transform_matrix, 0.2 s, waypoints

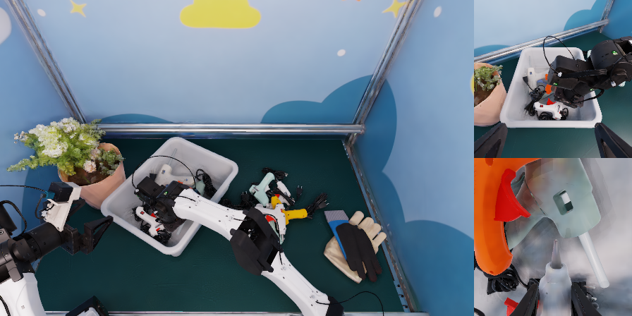R 312 164 66, 30 21 -93, -66 -66 -36, 33. L 188 275 324, 79 -45 -42, -50 -87 1, 90. Camera -136 -52 895, 65 -1 -76, 0 -100 1
right matrix: 0.688 -0.661 0.299 0.312 -0.723 -0.659 0.208 0.164 0.059 -0.359 -0.931 0.066; gripper: 0.033
left matrix: 0.372 -0.495 0.785 0.188 -0.206 -0.869 -0.450 0.275 0.905 0.005 -0.425 0.324; gripper: 0.090

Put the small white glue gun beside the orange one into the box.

right matrix: 0.667 -0.666 0.334 0.320 -0.740 -0.642 0.198 0.165 0.083 -0.379 -0.922 0.059; gripper: 0.000
left gripper: 0.092
